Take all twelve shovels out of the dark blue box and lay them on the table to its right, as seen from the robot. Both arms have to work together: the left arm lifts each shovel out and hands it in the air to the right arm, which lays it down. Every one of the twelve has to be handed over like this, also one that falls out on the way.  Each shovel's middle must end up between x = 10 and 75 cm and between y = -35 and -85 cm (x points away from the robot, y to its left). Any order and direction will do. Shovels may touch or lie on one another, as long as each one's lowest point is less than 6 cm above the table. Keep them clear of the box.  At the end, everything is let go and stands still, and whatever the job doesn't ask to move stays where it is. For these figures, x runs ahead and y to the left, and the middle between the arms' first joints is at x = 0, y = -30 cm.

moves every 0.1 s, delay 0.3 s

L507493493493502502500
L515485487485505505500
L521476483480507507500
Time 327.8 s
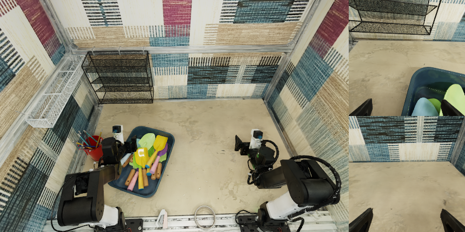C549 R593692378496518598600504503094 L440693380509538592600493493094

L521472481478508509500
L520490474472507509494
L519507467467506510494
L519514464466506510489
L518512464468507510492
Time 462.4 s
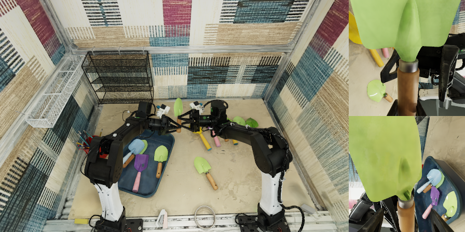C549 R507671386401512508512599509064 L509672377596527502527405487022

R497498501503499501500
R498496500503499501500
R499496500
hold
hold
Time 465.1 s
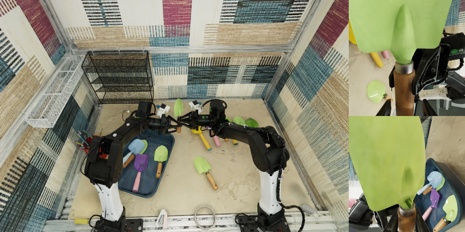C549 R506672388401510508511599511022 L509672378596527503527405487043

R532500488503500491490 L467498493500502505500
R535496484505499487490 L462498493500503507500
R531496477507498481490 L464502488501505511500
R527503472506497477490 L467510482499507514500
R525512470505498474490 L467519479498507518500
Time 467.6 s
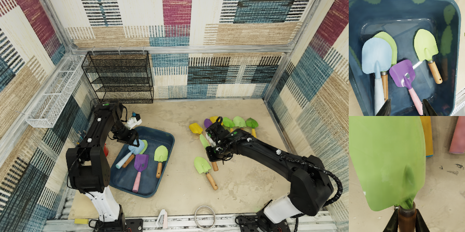C549 R547697348488597521597506525022 L453686360531595498586471457043

R530516484503505480490 L464512485499505519500
R524513490502504485490 L470509487499504516500
R518513494501503489490 L479506490498503511500
R513513496501502492490 L486504492497502506500
R510513497500502493490 L491503493496501503500
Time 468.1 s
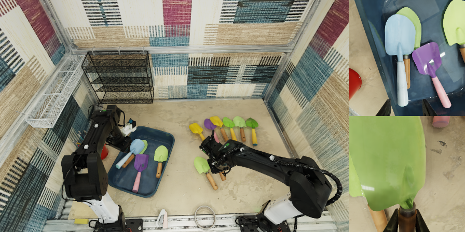C549 R556704341514596525595479523022 L441690355507600500587494451043

R509511497500502494490 L494504492495501502500
R509510497499501494490 L495504491495500501500
R509510496499501495490 L496504491495500501500
R509510496499501495490 L497503492496500500500
R510509496499501494490 L498503493496500500500
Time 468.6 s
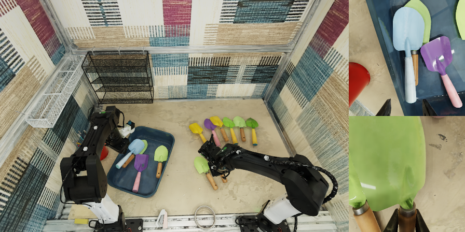C549 R557709340519595527594475522022 L438690355501600501586500450043

R509506496499501494490 L499503494496500500500
R509503496498501494490 L500503495497500500500
R510502495498501494490 L501503497
R510501495498501494490 L501502499
R510501495498501495490
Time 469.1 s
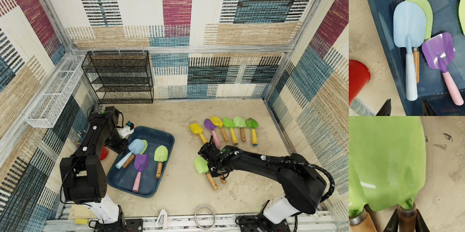C549 R557712341518594527595476521022 L437690354500600500586500450043

R509500495498501495490
R508500495498500496490
R506500496499500497490
R503500498
hold
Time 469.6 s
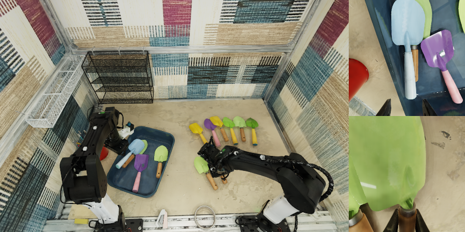C549 R559712340521594527594473521022 L437691353500600498586499450043

hold
hold
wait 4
R499499500500500500521 L505505505504498506492
R499499500500500500521 L511510509507496512492
R499498500500500500518 L516515511510495518487
